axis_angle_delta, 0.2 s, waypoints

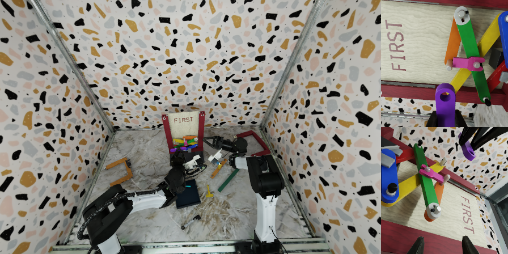R 463 -102 219, 25 96 15, -55 2 84, 39. L 394 35 222, 100 1 2, 2 -9 -100, 16. Camera -43 -27 865, 68 0 -73, -2 -100 -2

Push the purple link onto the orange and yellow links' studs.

right gripper: 4.0
left position: 1.6 -0.2 -0.4; rotation: 0.50 0.34 -0.80 0.7; gripper: 0.0
